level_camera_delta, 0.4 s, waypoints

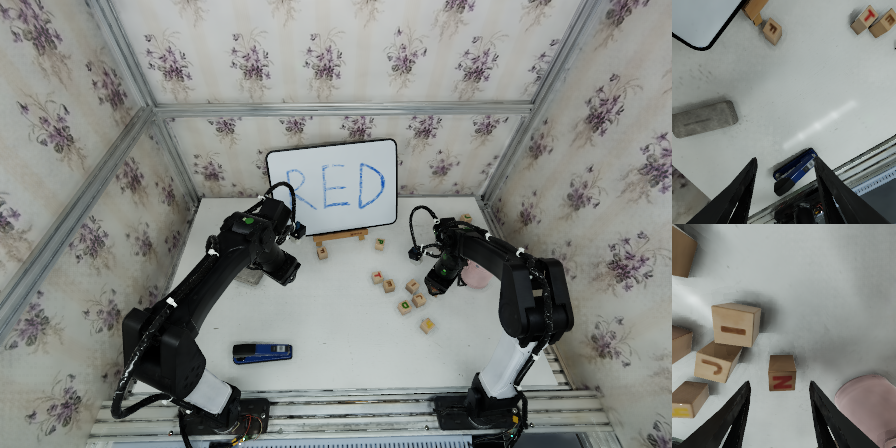R 312 829 470, -1 100 6, 65 -4 76, 55. L -131 688 423, 14 97 21, 83 0 -56, 56. Camera 875, 1 76 65, 100 -1 0

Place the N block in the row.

R501530498489499498492 L500500500500500500499
